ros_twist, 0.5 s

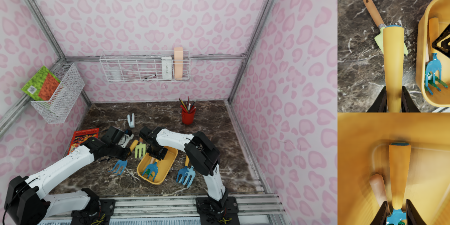R 239 -6 45, 4 6 -100, -42 -91 -8, 29. L 226 148 123, 32 -29 -90, -44 -89 13, 18. Camera -152 -79 873, 66 0 -75, -2 -100 -2

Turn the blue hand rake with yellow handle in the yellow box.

right_twist: {linear: {x: 0.000, y: 0.000, z: -0.027}, angular: {x: 0.00, y: -0.01, z: -0.01}}
right_gripper: {position: 0.023}
left_twist: {linear: {x: 0.000, y: 0.000, z: 0.000}, angular: {x: 0.00, y: 0.00, z: 0.00}}
left_gripper: {position: 0.000}
